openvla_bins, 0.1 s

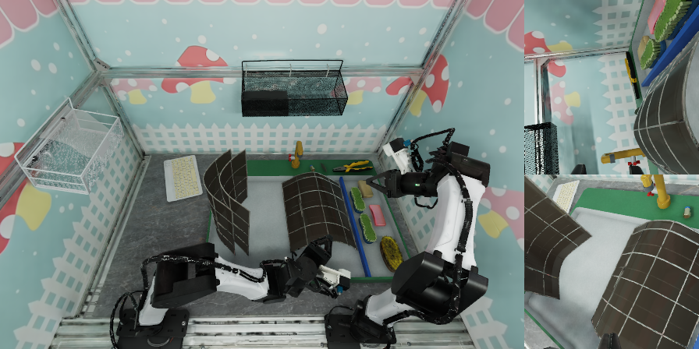R 308 20 702, -64 -3 77, 77 -8 63, 0. L 195 202 752, 66 -48 58, -19 64 74, 25. Camera 878, 2 -64 -77

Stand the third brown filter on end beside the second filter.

128 128 128 128 128 128 0 128 128 128 128 128 129 72
